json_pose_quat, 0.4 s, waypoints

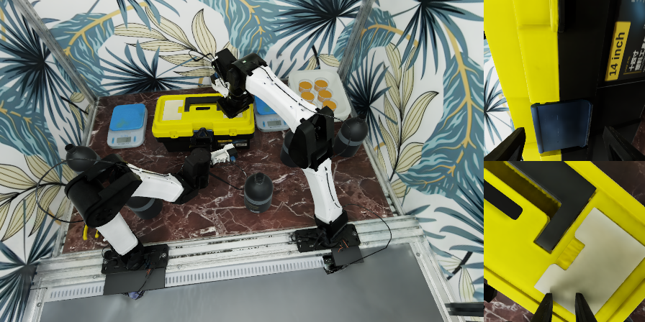R 402 -42 194, 26 17 -95, 55 -84 0, 20. L 350 65 133, 98 -7 -21, -21 1 -98, 74. Camera -181 -28 852, 51 -4 -86, -10 -99 -2
{"right": {"position": [0.402, -0.042, 0.194], "rotation": [0.042, -0.946, -0.283, -0.150], "gripper": 0.020}, "left": {"position": [0.350, 0.065, 0.133], "rotation": [0.426, -0.530, 0.569, -0.462], "gripper": 0.074}}

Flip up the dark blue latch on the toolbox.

{"right": {"position": [0.403, -0.042, 0.186], "rotation": [0.042, -0.947, -0.284, -0.142]}, "left": {"position": [0.350, 0.064, 0.132], "rotation": [0.426, -0.530, 0.570, -0.461], "gripper": 0.073}}
